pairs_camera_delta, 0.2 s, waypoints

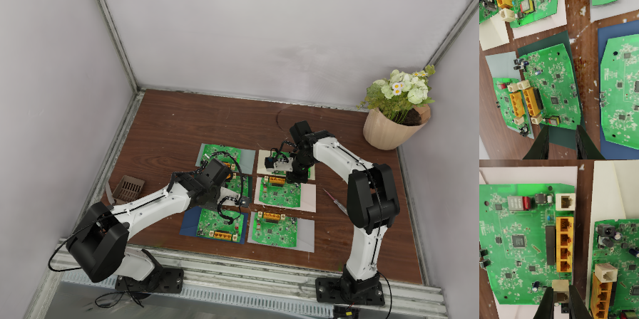R 181 71 1039, -20 51 83, 14 -83 54, 15. L -62 116 960, 24 14 96, -26 96 -8, 28. Camera 959, 2 -54 -84

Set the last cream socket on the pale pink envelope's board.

R: position x=-2 y=+3 z=+10 rotation rx=-0.2 ry=+0.2 rz=+0.0 grip=-3 | L: position x=+1 y=+0 z=+0 rotation rx=+0.5 ry=-0.1 rz=+0.0 grip=+1
